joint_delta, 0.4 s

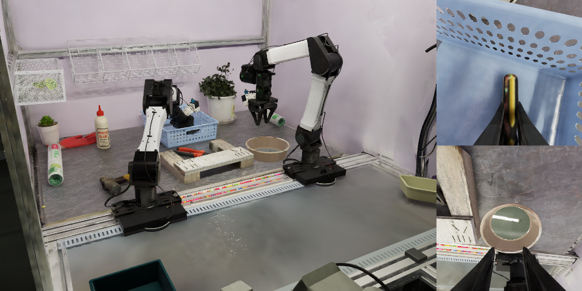R joints 19 80 64 -74 1 8, 215 -231 138, 0 0 -100, 17 -99 0, 45. L joints -29 152 132 -37 23 32, 521 -50 26, 24 -58 -78, -92 -38 0, 19. Camera -931 530 587, 83 -41 -38, -44 -90 0

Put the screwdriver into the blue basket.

R500500500500500500501 L504507504499514511481
